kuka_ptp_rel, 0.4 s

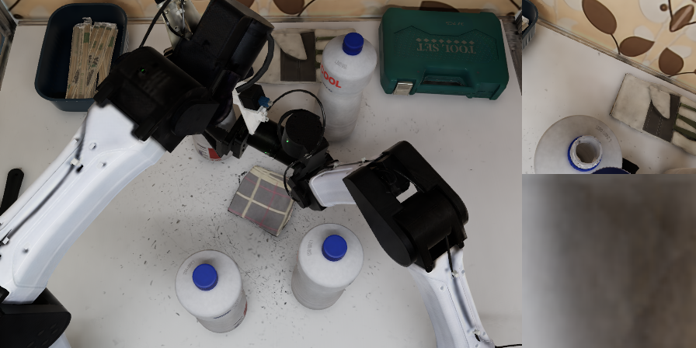R joints 34 137 72 72 -27 4, 444 93 133, 47 87 11, 88 -47 -3, 76. L joints -42 106 118 -62 -37 -55, 412 78 329, 79 10 -60, 32 -91 26, 30. Camera -1 -2 854, 40 1 -92, 0 -100 -1

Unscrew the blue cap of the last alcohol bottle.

R: PTP_REL {A1 -0.06, A2 0.26, A3 0.04, A4 0.33, A5 -0.06, A6 -0.26}
R: GRIP(59.7)
L: PTP_REL {A1 0.08, A2 -1.72, A3 -0.95, A4 -0.69, A5 2.02, A6 -1.45}
L: GRIP(13.7)
